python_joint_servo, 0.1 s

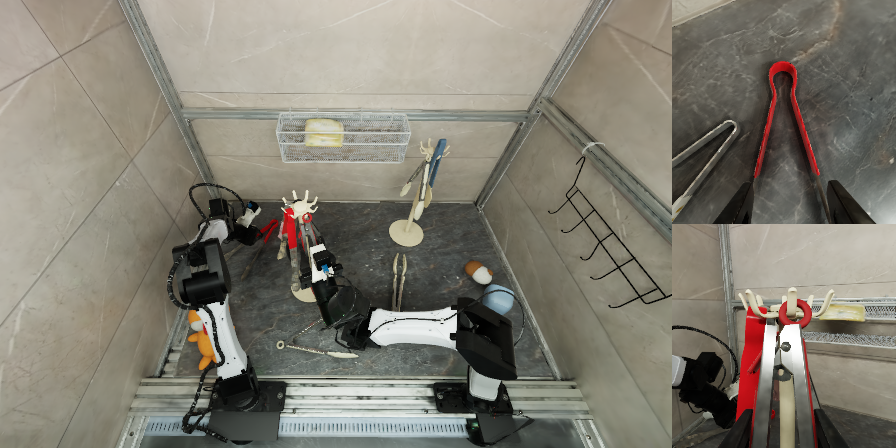R joints 72 107 68 59 48 -16, 273 134 333, 90 36 23, 37 -93 1, 40. L joints 17 125 94 -30 28 39, 522 379 66, 54 -33 -78, -50 -87 2, 49. Camera -114 72 885, 64 0 -77, 1 -100 1
right.servo_j([1.264, 1.876, 1.190, 1.036, 0.841, -0.275])
right.gripper.move(0.040)
left.servo_j([0.292, 2.188, 1.636, -0.530, 0.483, 0.681])
left.gripper.move(0.049)

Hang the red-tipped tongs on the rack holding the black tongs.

right.servo_j([1.264, 1.876, 1.190, 1.036, 0.840, -0.275])
right.gripper.move(0.000)
left.gripper.move(0.050)
